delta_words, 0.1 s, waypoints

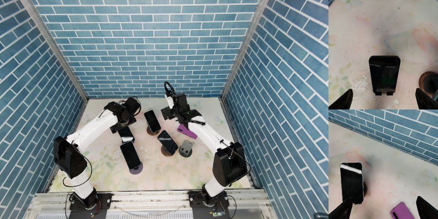R 31 655 562, -33 60 73, 88 -8 46, 93. L -252 696 478, -32 86 38, 80 4 60, 92. Camera 884, 0 76 65, 100 1 0

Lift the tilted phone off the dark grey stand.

R up 1 tipaway 0 open 1 L left 4 down 26 away 22 tipaway 0 open 1
